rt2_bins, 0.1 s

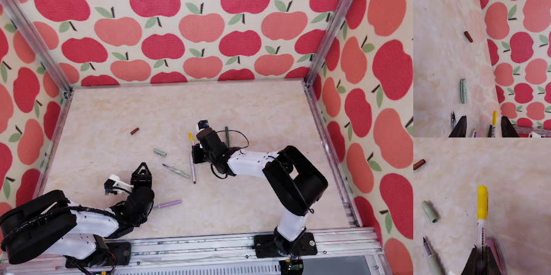R 349 -25 65, 59 42 -69, 29 -91 -30, 9. L 261 167 93, 97 5 -23, 23 -19 95, 36. Camera -137 -44 913, 53 -2 -84, -5 -100 -1

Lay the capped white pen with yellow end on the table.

0 136 119 124 118 126 116 255 128 128 129 128 127 128 158
